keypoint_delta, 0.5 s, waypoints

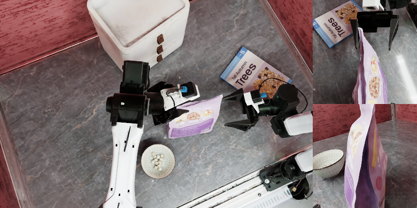R 243 902 207, -99 7 -9, -8 18 98, 87. L 79 747 192, 76 63 16, 21 -1 -98, 45. Camera 1018, 1 97 25, 100 -1 0

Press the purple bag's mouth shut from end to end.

R508503495501497495499506502 L490500499492512498487511506
